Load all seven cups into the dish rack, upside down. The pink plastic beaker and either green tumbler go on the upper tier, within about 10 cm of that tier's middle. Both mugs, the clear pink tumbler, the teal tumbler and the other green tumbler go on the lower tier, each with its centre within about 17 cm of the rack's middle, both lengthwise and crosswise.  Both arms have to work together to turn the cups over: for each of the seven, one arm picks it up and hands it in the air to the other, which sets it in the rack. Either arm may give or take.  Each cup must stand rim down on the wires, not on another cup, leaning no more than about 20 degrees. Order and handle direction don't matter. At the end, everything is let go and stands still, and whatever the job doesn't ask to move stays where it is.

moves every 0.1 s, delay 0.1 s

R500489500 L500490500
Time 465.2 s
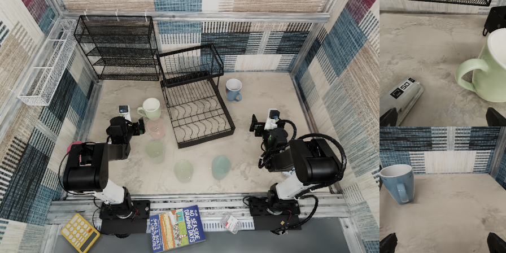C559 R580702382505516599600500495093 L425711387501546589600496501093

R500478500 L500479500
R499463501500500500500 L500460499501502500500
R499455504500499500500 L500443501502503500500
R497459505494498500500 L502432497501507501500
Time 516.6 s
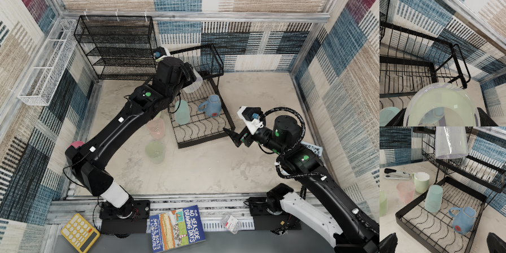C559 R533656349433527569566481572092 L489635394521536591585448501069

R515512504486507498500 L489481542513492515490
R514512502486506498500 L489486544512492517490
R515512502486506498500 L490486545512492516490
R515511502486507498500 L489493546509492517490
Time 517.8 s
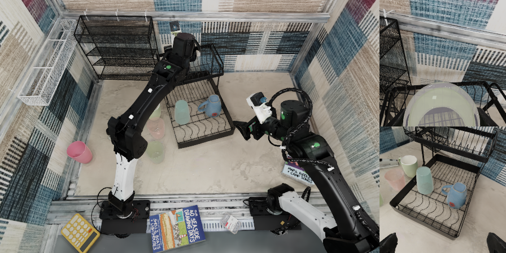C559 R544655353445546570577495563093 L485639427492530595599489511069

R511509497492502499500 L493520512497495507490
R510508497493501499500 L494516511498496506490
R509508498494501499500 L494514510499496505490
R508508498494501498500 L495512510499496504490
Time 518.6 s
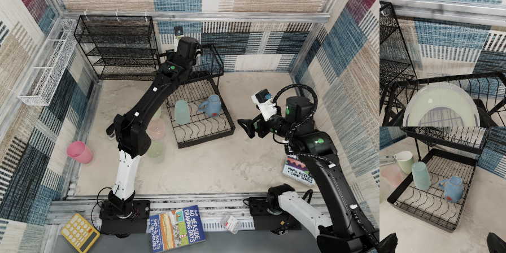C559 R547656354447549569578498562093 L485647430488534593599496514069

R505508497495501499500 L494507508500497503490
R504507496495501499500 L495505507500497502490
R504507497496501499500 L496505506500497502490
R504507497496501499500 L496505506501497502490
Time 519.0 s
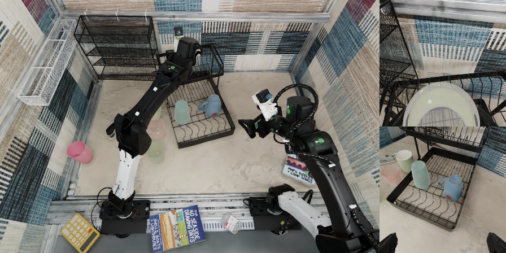C559 R548656354447550568578498562093 L484647431488535593599497514069

R504506498496501499500 L496505506501497502490
R502505498 L496504505501498502490
R501502499 L498504505
L499501503
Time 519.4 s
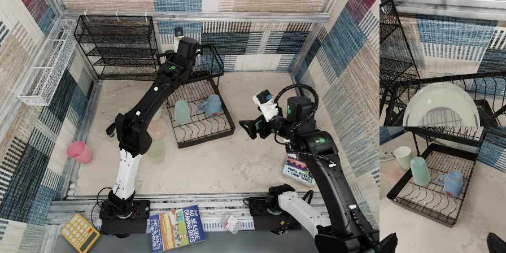C559 R549657353448553567579500562093 L484649432485535593599499516069

hold
hold
hold
hold
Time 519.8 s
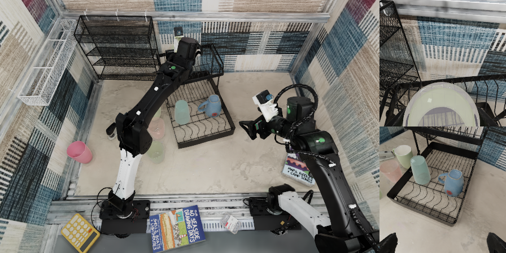C559 R549658353448553567579500562093 L483648432485533593599499517069

L501502499
L501502499
hold
hold
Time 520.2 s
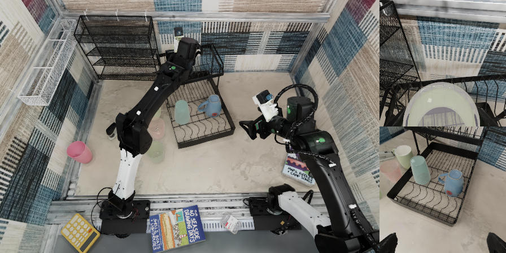C559 R549658353448553567579500562093 L483649433485533593599499517069

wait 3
L500508496
L500517494501500500490
L500519493
L498502494506499497490
L498495495506500496490
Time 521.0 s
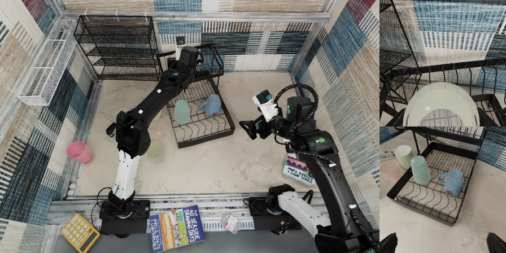C559 R549658353448553567579500562093 L483659432484535592599501517069

L498498496504500497490
L499500497
L499501497
L499502497
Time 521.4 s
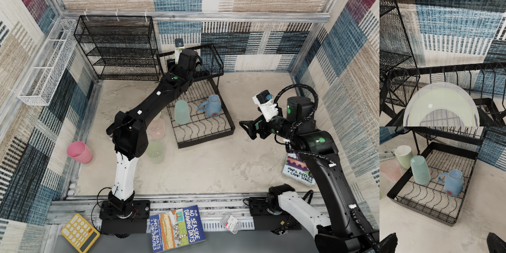C559 R549658353448553567579500562093 L483659432484531594598499517069

L500502497
L500502497
L500503497
L499503497498500500515
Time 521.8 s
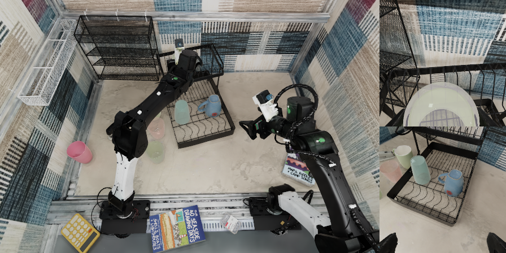C559 R549658353448553567579500562093 L483659431484531594598498517069

L499502497498501500515
L500503497498501500514
L500501497
L500498497
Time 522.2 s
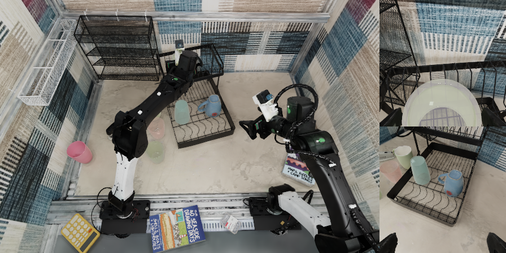C559 R549657353448553567579500562093 L483660431484532593598499517083

L500495498
L501485490
L502476481500499498500
L497463468497497494500
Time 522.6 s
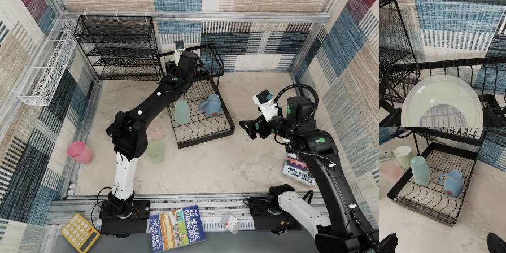C559 R549657353448553567579500562093 L483661430484533593599500517083

L494453458496495490500
L483455456494492487500
L471465457492490486500
L468481462490490487500
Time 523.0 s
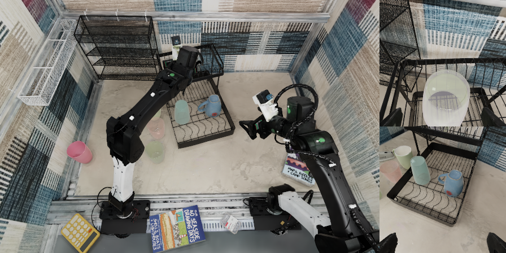C559 R549657353448553567579500562093 L482649420485539591598491519083

L467498465487491489460
L464507468485492489460
L462510467485492489471
L473506475490495492492
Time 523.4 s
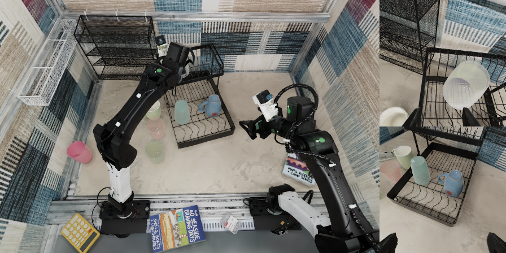C559 R549657353448553567579500562093 L470646408483553583594483531041

L474510475490495492500
L474516476488495492500
L469523475485495492500
L475518482489496494500
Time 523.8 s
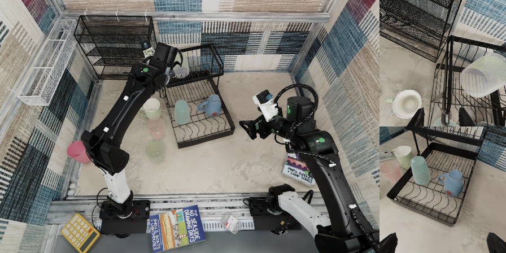C559 R549657353448553567579500562093 L461649401483563576590479538037

L476521482488496494500
L477524483488496493500
L474531482485495493500
L471536485484494493500
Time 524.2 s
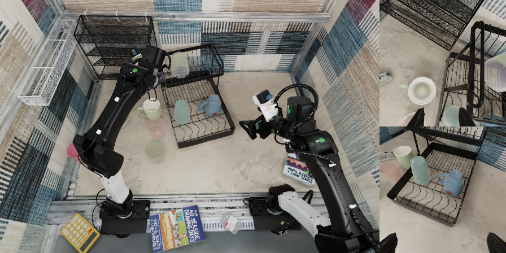C559 R549657353448553567579500562093 L454654397483571568587478544037

L475538488483494493500
L479539490484495494500
L483542493482494494500
L486548496480493494500
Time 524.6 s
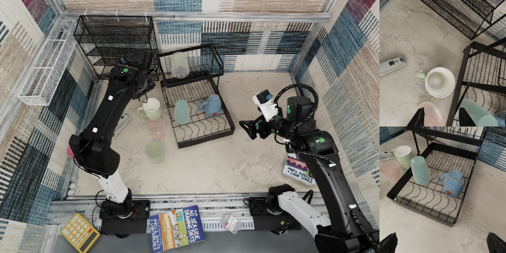C559 R549657353448553567579500562093 L443665393484583554581480555037

L490545499481494496500
L494548503479493496500
L497542505479493496500
L498531505484493496500
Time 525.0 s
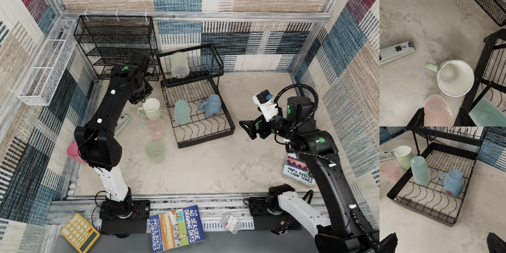C559 R549657353448553567579500562093 L441677393485591538577487562037

L499530501486494497500
L499527497488495498500
L500524499490496499500
L500523501491496500500
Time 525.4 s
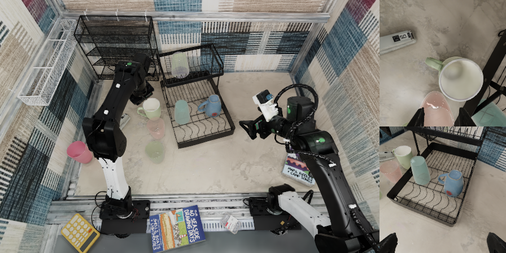C559 R549657353448553567579500562093 L441684394486595527574492567037

L499522502492497500500
L499520502493497500500
L498518502493497500500
L498517502493497500500
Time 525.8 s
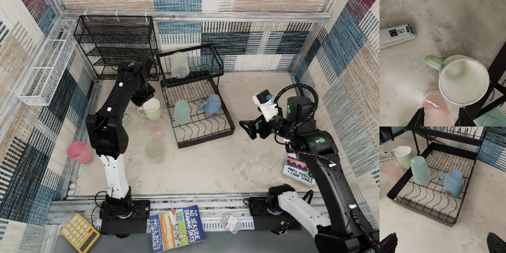C559 R549657353448553567579500562093 L441688394487597522572494569037

L498518502493498501500
L498517500494498501500
L498514500494498501500
L498512500495499501500
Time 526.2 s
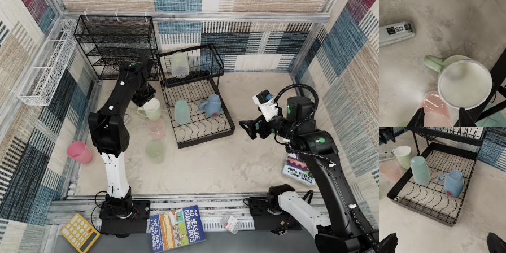C559 R549657353448553567579500562093 L442690395487597519571495571037

L497511500495499501500
L497511499495499501500
L497511499496499501500
L498510499496499501500
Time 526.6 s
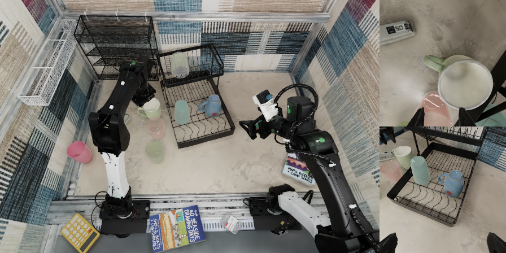C559 R549657353448553567579500562093 L442691395487598518571496571037

L498506499
L499502499
hold
L499498501
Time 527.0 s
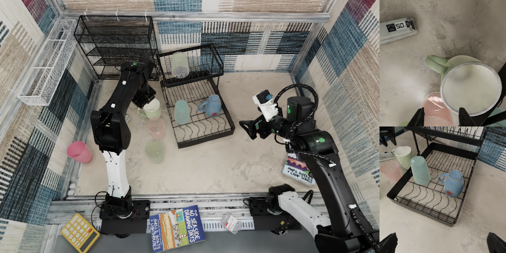C559 R549657353448553567579500562093 L441693395486598515570499571037

hold
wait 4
L499511502
L498523503
L497533504501499500500
